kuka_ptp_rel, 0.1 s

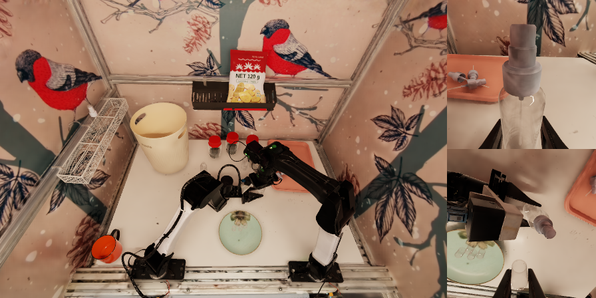R joints 38 106 99 -79 5 16, 289 -98 173, 8 -4 -100, 38 -92 7, 16. L joints -38 144 64 77 49 3, 333 -118 46, 6 -100 -5, -100 -6 -1, 36. Camera -153 78 916, 66 -1 -75, 1 -100 3

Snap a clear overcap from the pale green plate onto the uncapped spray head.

R: PTP_REL {A1 -1.37, A2 1.87, A3 2.50, A4 -0.82, A5 -0.36, A6 -2.16}
R: GRIP(0.8)
L: GRIP(13.9)
